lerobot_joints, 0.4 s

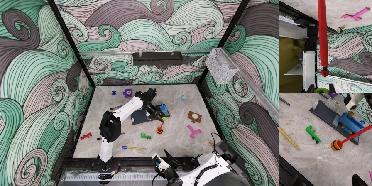R joints 119 90 62 -80 59 80, 22 -48 170, 83 27 -48, 51 -72 48, 69. L joints -41 116 104 -65 58 -105, 226 -81 214, -47 -73 -50, 84 -55 2, 21. Camera -114 61 905, 64 1 -77, -1 -100 -2
{"right_j1.pos": 119.2, "right_j2.pos": 90.2, "right_j3.pos": 61.7, "right_j4.pos": -80.4, "right_j5.pos": 58.9, "right_j6.pos": 79.6, "right_grip.pos": 73, "left_j1.pos": -40.5, "left_j2.pos": 115.6, "left_j3.pos": 103.6, "left_j4.pos": -64.6, "left_j5.pos": 58.5, "left_j6.pos": -104.7, "left_grip.pos": 22}

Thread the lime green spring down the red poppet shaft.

{"right_j1.pos": 119.2, "right_j2.pos": 90.2, "right_j3.pos": 61.7, "right_j4.pos": -80.4, "right_j5.pos": 58.9, "right_j6.pos": 79.6, "right_grip.pos": 74, "left_j1.pos": -40.5, "left_j2.pos": 116.0, "left_j3.pos": 103.8, "left_j4.pos": -64.9, "left_j5.pos": 58.5, "left_j6.pos": -104.8, "left_grip.pos": 17}
